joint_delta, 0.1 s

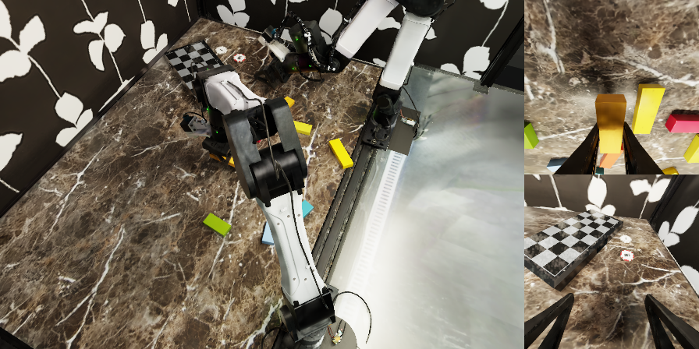R joints 2 89 22 38 7 -3, 377 -322 61, 87 -12 -48, -8 -99 11, 93. L joints -41 128 105 -67 -1 -41, 327 17 44, 1 -2 -100, -1 -100 2, 28. Camera 27 455 740, 24 -51 -83, -91 -42 0

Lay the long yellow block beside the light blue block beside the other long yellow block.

L496529543471501485488
